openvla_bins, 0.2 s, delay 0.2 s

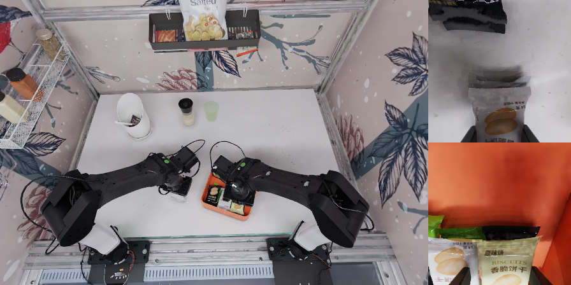R 86 209 831, 0 51 86, 97 21 -12, 54. L -129 175 864, 5 41 91, 96 25 -16, 39. Camera 866, -2 -52 -85

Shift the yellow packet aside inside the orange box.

128 128 128 128 128 128 137 128 128 128 127 128 128 171
